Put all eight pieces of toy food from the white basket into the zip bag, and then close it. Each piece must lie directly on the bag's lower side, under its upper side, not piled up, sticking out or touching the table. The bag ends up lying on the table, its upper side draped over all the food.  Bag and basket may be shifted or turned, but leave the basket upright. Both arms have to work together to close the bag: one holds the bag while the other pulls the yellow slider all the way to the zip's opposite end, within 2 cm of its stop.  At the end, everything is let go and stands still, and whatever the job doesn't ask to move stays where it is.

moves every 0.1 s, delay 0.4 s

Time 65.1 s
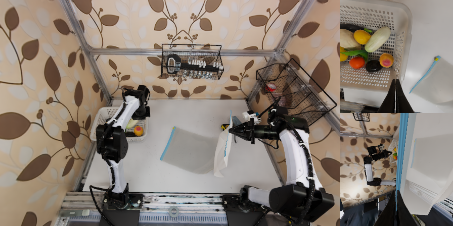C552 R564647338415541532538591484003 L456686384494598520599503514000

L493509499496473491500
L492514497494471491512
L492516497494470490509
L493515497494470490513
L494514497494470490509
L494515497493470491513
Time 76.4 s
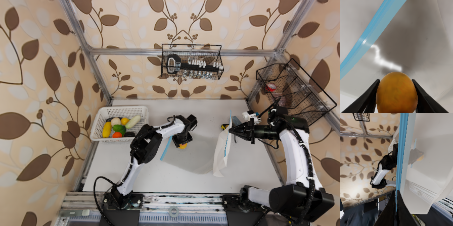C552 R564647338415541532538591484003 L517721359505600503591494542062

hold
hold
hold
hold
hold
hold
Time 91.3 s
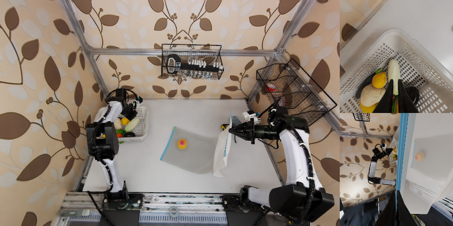C552 R564647338415541532538591484003 L440696400519590539573514433008

L499501501500500500507
hold
L500501501500500500507
hold
L500501501500500500507
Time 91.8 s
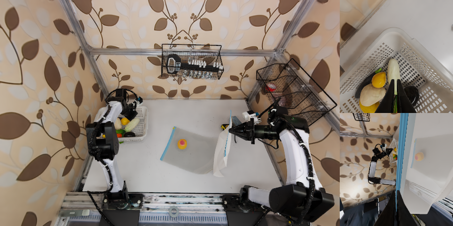C552 R564647338415541532538591484003 L440696399519590538573514433004

hold
L500501501500500500507
hold
L496503497504499502529
L494505494507498504529
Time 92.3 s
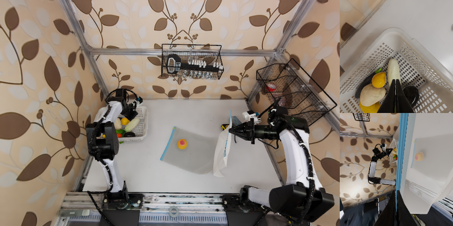C552 R564647338415541532538591484003 L440696399519590538573514433000

L492506491509498505516
L490497493511497505530
L489487501514497506529
L488486503514497506515
L488490501513497506500
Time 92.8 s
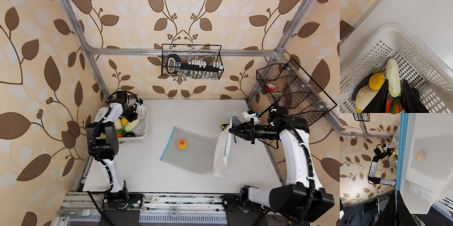C552 R564647338415541532538591484003 L440702396518591537573513433028

L488494498511496506500
L490492499509497505500
L491489502508497504500
L492487504507498504500
L493488501506498504500
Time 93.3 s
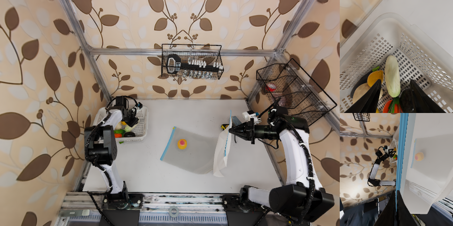C552 R564647338415541532538591484003 L438703395515587546573522435057

L494489499505498503500
L494490499504498503500
L495490500504498502500
L496494501503498502500
L498499500
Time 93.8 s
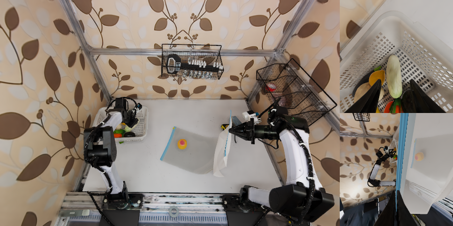C552 R564647338415541532538591484003 L438703395513586550573525437057

L499502499
hold
hold
hold
hold
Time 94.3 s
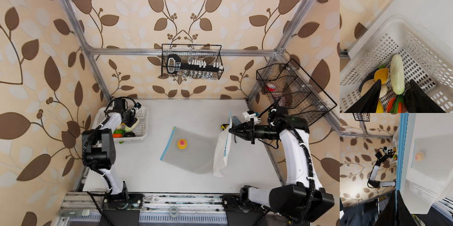C552 R564647338415541532538591484003 L436700396510584553574530439057

hold
L501508500498498497500
L500515500496495495500
L500523504497495495500
L500532507497496496500
L500540509496498497500
L499540509497499498500
L500533509
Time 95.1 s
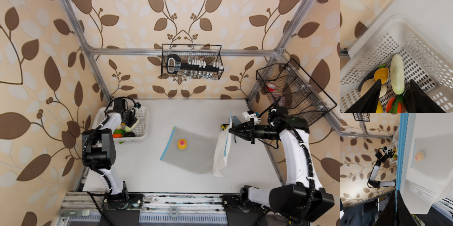C552 R564647338415541532538591484003 L436700396510584554576529442057

L499527508
L499523509
L499522507
L500522505
L500519503
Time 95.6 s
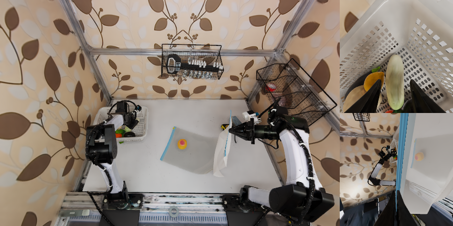C552 R564647338415541532538591484003 L436711398510585552577526442057

L500518502497500498500
L500519502497500498500
L500521502497500498500
L500519502
L501516502
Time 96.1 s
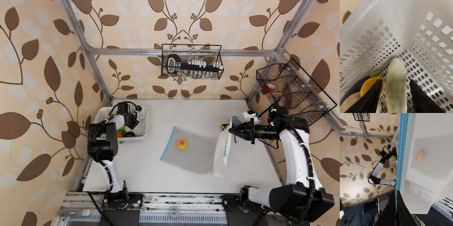C552 R564647338415541532538591484003 L436714401510584553577527443057

L501513501498500499495
L501513501498500498495
L501513500497500498491
L501514499497500498491
L502511499497501499491
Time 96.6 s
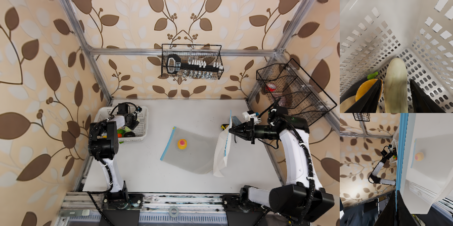C552 R564647338415541532538591484003 L435717401510584553578527443056

L501506499498501499491
L501506499498501499491
L502505499498501499491
L502505499498501500495
L501505497498500500495
